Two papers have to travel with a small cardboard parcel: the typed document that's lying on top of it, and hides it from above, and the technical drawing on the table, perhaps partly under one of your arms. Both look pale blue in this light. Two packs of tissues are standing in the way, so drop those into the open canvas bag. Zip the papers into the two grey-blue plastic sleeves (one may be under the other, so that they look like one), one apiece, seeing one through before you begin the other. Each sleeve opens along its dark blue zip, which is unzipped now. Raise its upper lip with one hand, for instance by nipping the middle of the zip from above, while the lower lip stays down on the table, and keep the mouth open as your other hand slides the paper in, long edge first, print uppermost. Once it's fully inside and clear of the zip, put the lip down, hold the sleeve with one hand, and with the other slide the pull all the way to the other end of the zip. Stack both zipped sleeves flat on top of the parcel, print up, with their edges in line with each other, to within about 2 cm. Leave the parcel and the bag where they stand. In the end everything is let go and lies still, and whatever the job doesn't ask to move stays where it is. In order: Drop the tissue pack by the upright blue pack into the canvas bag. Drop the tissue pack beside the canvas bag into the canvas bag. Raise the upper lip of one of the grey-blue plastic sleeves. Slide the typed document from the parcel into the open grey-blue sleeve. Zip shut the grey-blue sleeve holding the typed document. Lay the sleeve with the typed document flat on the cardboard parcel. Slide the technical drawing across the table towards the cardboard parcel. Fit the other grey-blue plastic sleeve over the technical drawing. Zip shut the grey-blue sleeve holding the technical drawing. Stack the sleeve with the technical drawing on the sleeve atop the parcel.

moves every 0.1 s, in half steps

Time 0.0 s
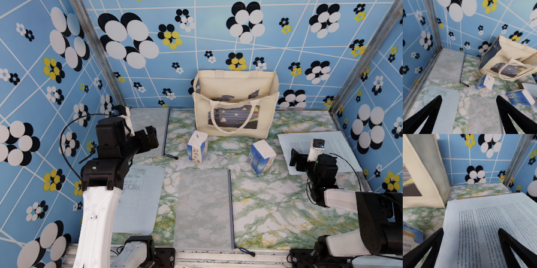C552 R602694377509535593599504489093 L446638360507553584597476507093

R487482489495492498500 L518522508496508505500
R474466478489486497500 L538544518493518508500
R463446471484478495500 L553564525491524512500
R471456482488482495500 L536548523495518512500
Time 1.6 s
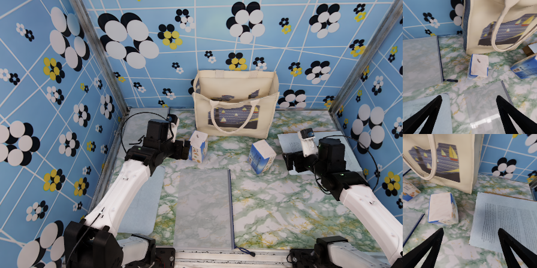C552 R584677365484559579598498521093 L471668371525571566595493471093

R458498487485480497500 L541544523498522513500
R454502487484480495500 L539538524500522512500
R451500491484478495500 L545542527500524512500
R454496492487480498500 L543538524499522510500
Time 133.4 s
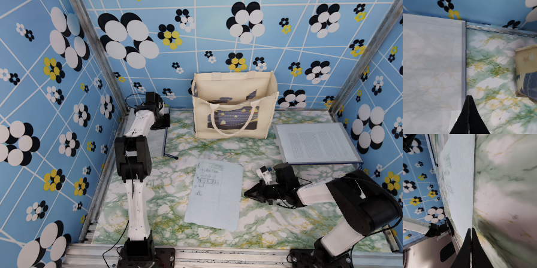C552 R538717340419556516555583488000 L447707426512588546599487499002

L498530501501500513512
L496546500499498519520
L497554502499500523512
L498548505501500518506
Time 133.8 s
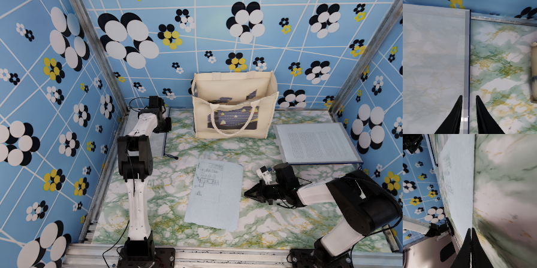C552 R538717340419556516555583487000 L446714426505589544600495500023

L497542506502502512500
L495532507504502507500
L495528507505502504500
L498526508
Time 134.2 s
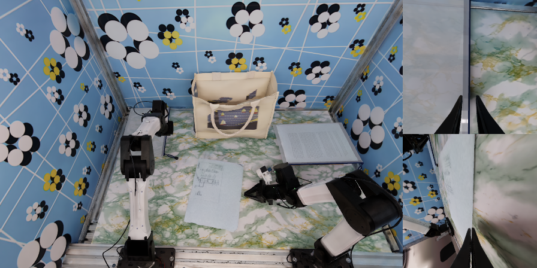C552 R538717340419556516555583487000 L446719426502589545600498500023

L498530505
L499530498
L499530494
L498530488494502501500
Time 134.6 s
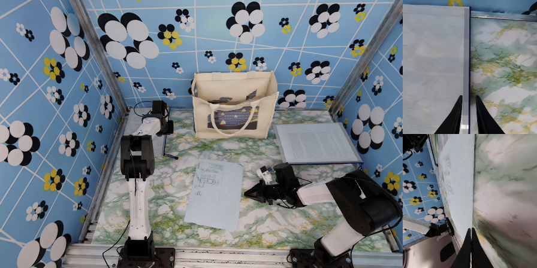C552 R538717340419556516555583487000 L446719429502587549600498500023

L498530485492502502500
L500530484491502500500
L501530481489502501500
L499530482489502501494
